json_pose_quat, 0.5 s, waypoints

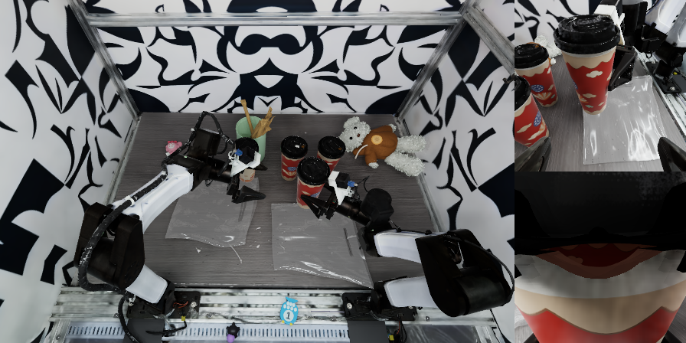R 294 -115 167, 53 85 -4, 85 -53 -4, 72. L 289 30 213, -7 -94 -32, -100 7 3, 88. Camera -87 41 854, 54 0 -84, 1 -100 0
{"right": {"position": [0.294, -0.115, 0.167], "rotation": [0.348, -0.637, -0.338, -0.599], "gripper": 0.072}, "left": {"position": [0.289, 0.030, 0.213], "rotation": [0.434, 0.560, -0.588, 0.390], "gripper": 0.088}}

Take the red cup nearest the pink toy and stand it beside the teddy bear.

{"right": {"position": [0.327, -0.189, 0.158], "rotation": [0.189, -0.700, -0.181, -0.665], "gripper": 0.070}, "left": {"position": [0.305, 0.056, 0.201], "rotation": [0.379, 0.630, -0.511, 0.445]}}
